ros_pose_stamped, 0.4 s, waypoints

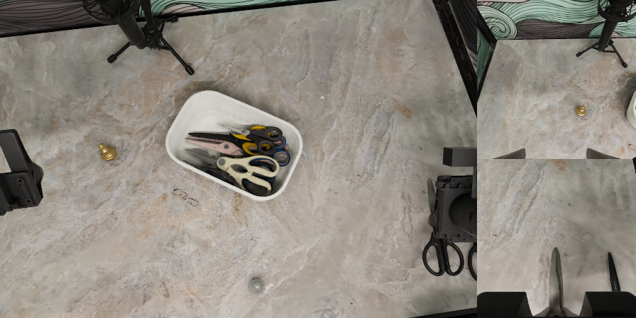R 209 -353 65, 44 -8 -89, -14 -99 2, 14. L 336 302 215, 74 1 -67, 0 -100 -1, 74. Camera 139 6 735, 33 -5 -94, -14 -99 0
right_pose: {position: {x: 0.2085, y: -0.3533, z: 0.0654}, orientation: {x: 0.971, y: -0.063, z: 0.230, w: 0.027}}
right_gripper: {position: 0.0140}
left_pose: {position: {x: 0.3358, y: 0.3022, z: 0.2151}, orientation: {x: -0.913, y: 0.003, z: -0.407, w: 0.005}}
left_gripper: {position: 0.0739}

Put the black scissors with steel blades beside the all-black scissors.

right_pose: {position: {x: 0.1941, y: -0.3654, z: 0.0388}, orientation: {x: 0.974, y: -0.095, z: 0.207, w: 0.000}}
right_gripper: {position: 0.0000}
